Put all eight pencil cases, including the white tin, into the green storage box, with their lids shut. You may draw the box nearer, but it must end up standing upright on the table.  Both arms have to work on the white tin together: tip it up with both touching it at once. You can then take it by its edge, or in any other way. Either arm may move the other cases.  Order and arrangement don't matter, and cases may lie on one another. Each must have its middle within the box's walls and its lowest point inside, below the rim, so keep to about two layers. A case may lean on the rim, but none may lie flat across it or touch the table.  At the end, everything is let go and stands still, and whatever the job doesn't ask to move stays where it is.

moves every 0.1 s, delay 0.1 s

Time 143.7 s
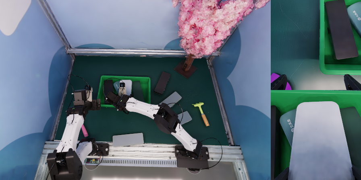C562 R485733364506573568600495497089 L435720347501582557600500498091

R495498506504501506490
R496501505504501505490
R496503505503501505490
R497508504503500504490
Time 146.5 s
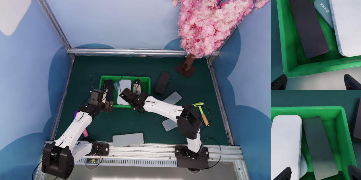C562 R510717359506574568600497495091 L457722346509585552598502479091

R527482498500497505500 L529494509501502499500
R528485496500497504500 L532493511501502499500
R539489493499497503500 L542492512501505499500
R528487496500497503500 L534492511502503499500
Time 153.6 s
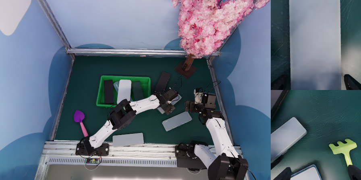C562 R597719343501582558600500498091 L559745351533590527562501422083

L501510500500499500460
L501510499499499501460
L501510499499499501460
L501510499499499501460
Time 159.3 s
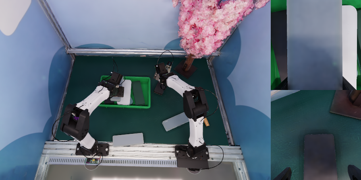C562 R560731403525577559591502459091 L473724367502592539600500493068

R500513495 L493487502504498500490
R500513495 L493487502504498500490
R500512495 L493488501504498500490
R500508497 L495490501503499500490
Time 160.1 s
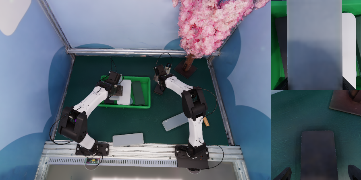C562 R560735402527577558591500458091 L471721367502590543600500495068

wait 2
R500505499 L500509500
R499512499 L500515500
R499517500 L501522501500500501490
R499521500 L501524503
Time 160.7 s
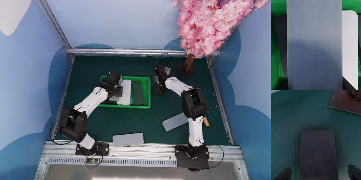C562 R560736402527577558591500458091 L471723367502591542600500495068

R498521501 L502525505
R498520501 L503527505502500500490
R497518502 L504526506
R498518502 L504525506
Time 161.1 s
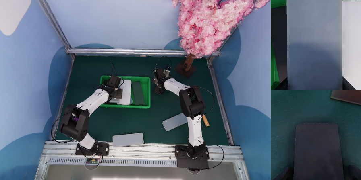C562 R560743401528577557591499458091 L470730366501591542600501496068

R498512502501499501460 L504517507502501500514
R499509500500499501460 L504510506502501500510
R498510498498499501460 L504507504501501500509
R498510498498499501460 L503508501
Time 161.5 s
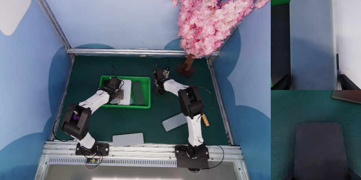C562 R560745402528575559590500457068 L470733368501590545600501496078

R498510498498499501460 L502509499
R498510498498499501460 L502509498
R498501498 L502497498
R499492498 L501485497
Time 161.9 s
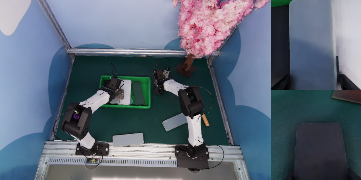C562 R560745402528575559590500457068 L470734368501589545600500496078

R499479497 L501465493498503501500
R499466497 L503445489499505501500
R498451497 L506445477500512500500
R498437497 L510454464501518499500
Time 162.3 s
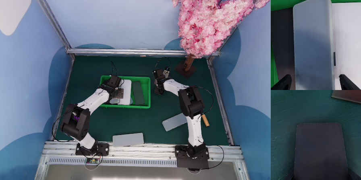C562 R560744402529577558590498457068 L470727367501590544600502494078

R498438499 L509476463498517500500
R495429500504499502490 L510495458496520501500
R492426499504498502490 L511506456495522501500
R493436499504498502490 L509505463496519500500
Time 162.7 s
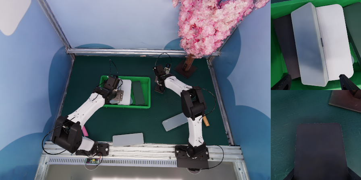C562 R559735401528578555591496458068 L472718358507589545598503479078

R483439494504497502490 L512499463498520499507
R476444488504495502490 L514497463499522498507
R478450489504496502490 L513499467499519498500
R473452488505495502490 L513500465499520498508
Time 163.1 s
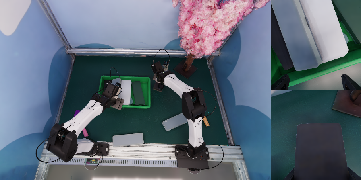C562 R553727399526579556592496462068 L473721347514590541592504461084

R470453488506495503490 L514501462499522498508
R477455492506496503490 L512501467499519498500
R472456490506495503490 L513499465499520498500
R469456489506495503490 L513500463499521498500
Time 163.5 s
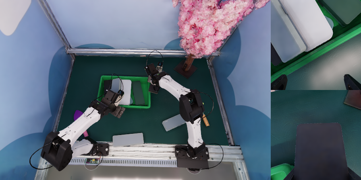C562 R543726395522580556595496469068 L476722338521590538584504445091

R475457492507496503490 L512501465498519498500
R470459490506496503490 L511502462497520498500
R469462488506495502490 L512502460497521498500
R476462492506497502490 L510503464497519498500
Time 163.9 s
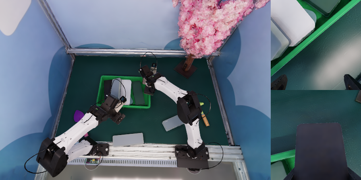C562 R533723391517579558597497475068 L478723329527590534572504431091

R473466490505496502490 L510503461497520498500
R472470489504496501490 L510503460498521499500
R478472492504497501490 L510503464497518499500
R474477490504496500490 L509502461497519499500
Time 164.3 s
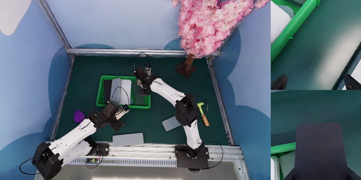C562 R522718388511578561598500482068 L481725318533590528558504418091

R472481488503496499490 L509503460497520499500
R478482491503497499490 L507503463497518499500
R474482490503496499490 L507503460497519499500
R473483489503496499490 L508504459496520499500
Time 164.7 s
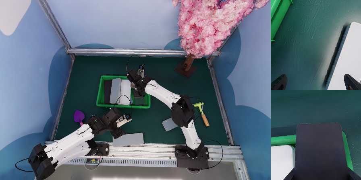C562 R512718383507578562599500489068 L483726308537590522542505409091

R480482494503498500490 L507504464496517499500
R483485494503498500490 L505506467496515499500
R489487495503499499490 L504508470497514499500
R490487497504499500490 L505509470497514499500
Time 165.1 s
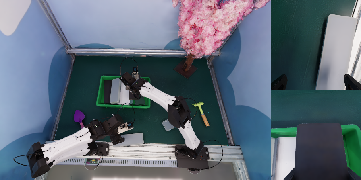C562 R504719380504579562600500494068 L485728299539591514525504403091

R490486498504499500490 L506506475497512498500
R493486500504500500490 L506505483498508497500
R496487503504501501490 L506505488498505496500
R499486505504501501490 L505506491498503496500
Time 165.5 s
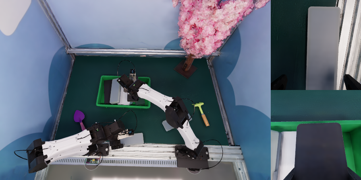C562 R500722378503579561600499497068 L485732293539592509514503401091

R500485505505501501490 L506505493498502496500
R499486505505501501490 L507504494498502496500
R499488504505501501490 L507503494498502496500
R500491503504501500490 L506504493498502497500
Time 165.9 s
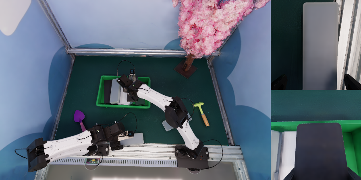C562 R500722379502579562600500497068 L485735292539592508512503401091

R501491503504501500490 L505501494498502497500
R501489503504501500490 L505499495498501497500
R502488503504501500490 L504497496498500497500
R502486503504501500490 L503497495497500497500
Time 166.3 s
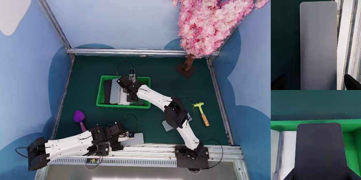C562 R499723379502579562600500497068 L485736291540591508511504401091

R502486503503501500490 L503498495497500498500
R502485503503501500490 L503498495497501498500
R501486503503501500490 L502498495498501498500
R501486502503501500490 L502498496
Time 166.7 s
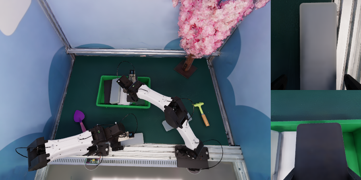C562 R500723379503578562600499496068 L486736291541591507511503401091

R500487502 L501498497
R500489501
R500491500
R500494500
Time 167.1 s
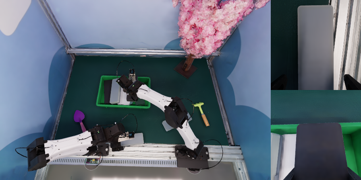C562 R500722379504577564600499495068 L486736290542591506510501401091

R500494499
R500494500
R500496500
R500496500
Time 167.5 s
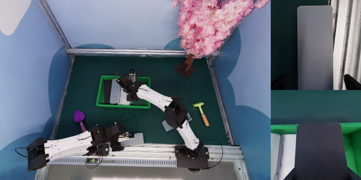C562 R500721379504577564600499495068 L486735290542590506510501401091

R500496500
R500496500
R500496500
R500497500
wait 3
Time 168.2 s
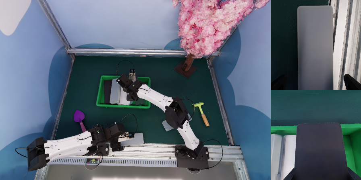C562 R500720379503576564600499495068 L486735290542590506510501401091

R500502500
R500502500
R500502500
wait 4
R500509500 L501505501
R499517500 L501510501
R499524500 L501515501
R499528500 L502517501
R498529500 L505515503
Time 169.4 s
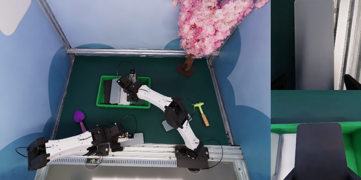C562 R500723379504577564600499495068 L485739289541591505510501401091

R497531501 L507514503501500497500
R497532501 L508514504501500496500
R496534501 L508513504502500496500
R497530501499500499514 L508507504502500496460
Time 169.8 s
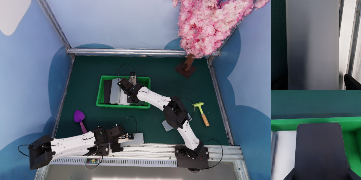C562 R500728379503576565600500495068 L484745289539592504510500401091

R497526500499500499509 L508502504501500496460
R498524500499500498508 L505501502501500498460
R500525499498500497500 L503501501500500498460
R501526498497500497500 L503501501500500498460
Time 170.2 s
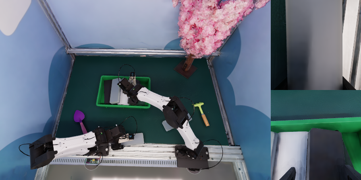C562 R499728380501575566600502495077 L485746290541591505510501401068

R501526497497500496500 L503501501500500498460
R502514497497500496500 L503491501
R502497497498500497500 L502481501
R501478496497499499500 L500461502500499499490
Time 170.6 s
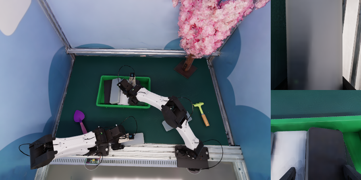C562 R499731380503575566600500495077 L485745290541591505510501401068

R501460496497499499500 L500442504500498499490
R504446494497501501500 L494439517500491499490
R510440489497503501500 L482449526499485502490
R523450479495508502500 L471470532497481505490
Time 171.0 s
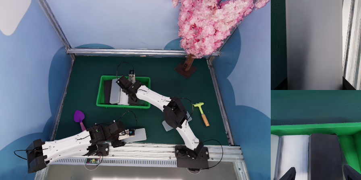C562 R499722380504576565600499494077 L488729294546588510517503401068

R533456472495511503500 L470482532496481506490
R528463476496510503500 L479489519497488504490
R532475474496512504504 L485488518498490502490
R535488472496514503500 L488487521499489500490
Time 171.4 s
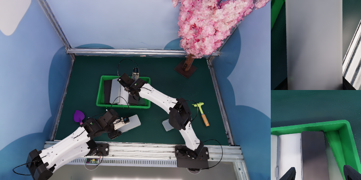C562 R505713375508578562599501486077 L480725305539590518538502408068

R536495471495514503500 L488485525500488500490
R536493471496515504511 L489483528501486499490
R536491472498516506511 L489482529501486499490
R534490474498515505507 L489484527501487499490
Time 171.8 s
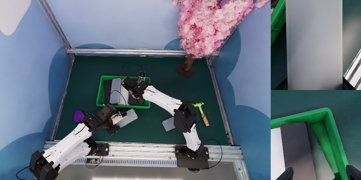C562 R515716367516582556596500473087 L476723313535591522551501414068

R535491473498516505500 L489483530501486499490
R535493473497517506500 L488482532502485498490
R535496474497515505500 L490482531502485498490
R536496473497516505500 L489482533503484498490
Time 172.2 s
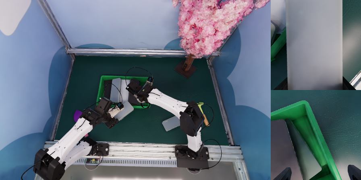C562 R524717359521583551591502459090 L472722322530592526564500423068

R537497471496517506500 L489481535503483498490
R535497473496516506500 L488482534503483499490
R536498472496516506500 L487481536504482499490
R538499472495518505500 L486481537504481500490
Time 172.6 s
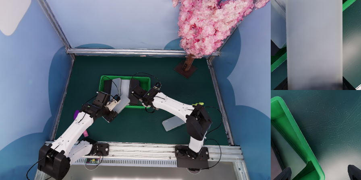C562 R533719351525585546585504447090 L469720330527592529575499434068

R536499474495516505500 L486481535504482500490
R537500473495517505500 L485481537504481500490
R540501470494518505500 L483481538504480500490
R537500472494516504500 L484482535504481500490
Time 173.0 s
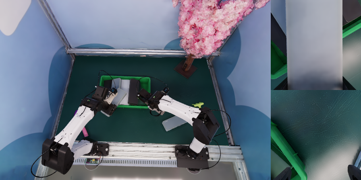C562 R542722343527588539576506435091 L466717340521592534585499448068

R538501471494517504500 L483482536504481500490
R538502469494517504500 L483481537504480500490
R537503469494516503500 L483482535504481500490
R537503469494516503500 L482481537504480500490
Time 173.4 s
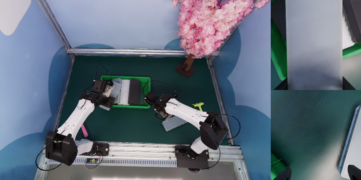C562 R552724336530590532565506424091 L462715349516592537593499463068

R538505468494517504500 L481482537503479501490
R535505470494515503500 L482482535503481501490
R531506473494514503500 L483491530502482501490
R525507477495512503500 L484499523502484501490
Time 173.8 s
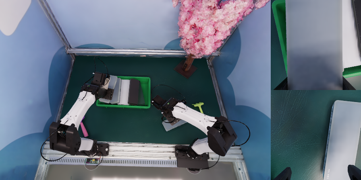C562 R562727328531592524553505415091 L459713360509591540598499479068

R524508478495511502500 L485503522502485501490
R520507481495509502500 L486501522503487501490
R513502486497507503500 L488496519504490501490
R509503490498505502500 L491495516505493501490
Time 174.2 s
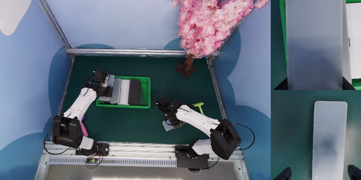C562 R568731323532593518545502411091 L456717364505592538599499490068

R507504492498504502500 L493495513505495501490
R506506492498503501500 L494497511504496501490
R506506493498503501500 L493502508503496502490
R506506493498503501500 L493505505501496502490
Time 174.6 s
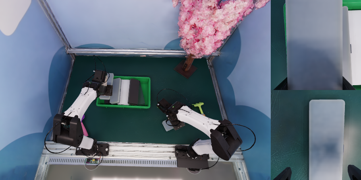C562 R569733322531593518543503410091 L456717366505591541600499492068

R506506493497503501500 L493508504501496502490
R506505493497503501500 L493505504501497502490
R506502493497503501500 L493502504501497502490
R505501493497502500500 L493499504501497502490
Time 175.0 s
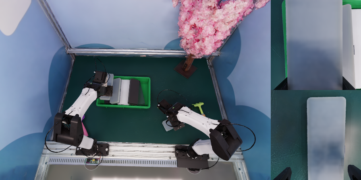C562 R569735322530594518542504409091 L456720366504591541600499493068

R505499493497502500500 L493498504501497502490
R506499493497502500500 L493498503501497502490
R506499493497502499500 L493498503501497502490
R506499493497501499500 L494498502501497502490
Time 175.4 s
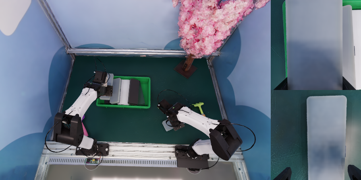C562 R569735322530594517541504409091 L456720367504591542600499493068

R505498494 L496498502
R504498495 L498499502
R503498497 L499499501
R501499498 L500498501
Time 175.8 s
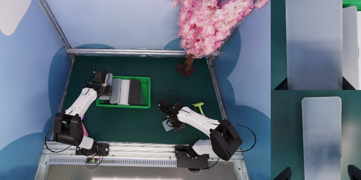C562 R570735321530594515540502408091 L454720367501591542600501496068

L500498501
L500498501
L501498501
L501498501
L501498501
L501498501
L501498501
R499505501 L501505501
R500510501 L501512501
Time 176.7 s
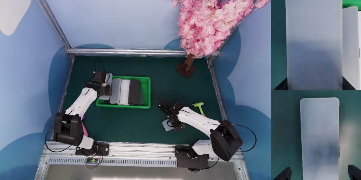C562 R570735320531594514540501408091 L454720367501591542600501496068

R499514501 L501520501
R498516503501501501500 L501529498498501500490
R496517504 L500532497497501500490
R496519505 L500531497
